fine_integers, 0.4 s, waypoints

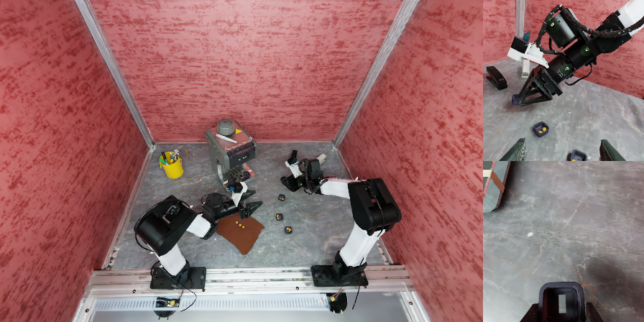R 414 -163 58, 54 46 -71, 57 -82 -9, 30. L 256 7 165, 38 -92 -2, -91 -38 17, 54. Camera -139 79 870, 64 -2 -77, -2 -100 1
41389,-16274,5830,-25405,-7399,-10034,2988,25602,715,16533,15580,-8594,13551,5379

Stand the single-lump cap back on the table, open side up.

41743,-17158,2916,-25690,-8523,-10411,1906,25602,714,16542,15587,-8592,13544,5398
